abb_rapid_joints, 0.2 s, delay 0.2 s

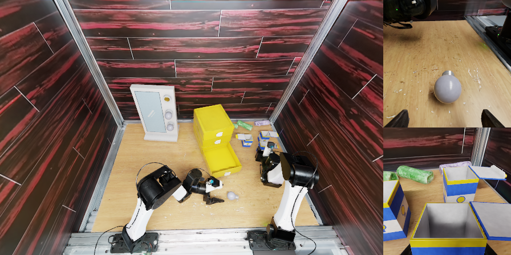R joints -13 124 38 74 -1 0, 467 -405 54, 95 -20 -22, -21 -98 1, 49. L joints -48 122 43 55 45 18, 204 -105 46, -10 -95 -28, -99 11 1, 76. Camera -76 60 882, 66 -2 -75, -2 -100 1
T_ROB_R: MoveAbsJ [-12.9,123.9,37.9,74.0,-0.7,-0.3], vmax, fine, tool0;
T_ROB_R: g_MoveTo 49.0;
T_ROB_L: MoveAbsJ [-48.4,121.8,43.0,54.7,45.1,17.6], vmax, fine, tool0;
T_ROB_L: g_MoveTo 76.0;

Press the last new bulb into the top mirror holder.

T_ROB_R: MoveAbsJ [-12.4,127.2,35.5,80.7,-0.4,0.6], vmax, fine, tool0;
T_ROB_R: g_MoveTo 47.5;
T_ROB_L: g_MoveTo 76.5;
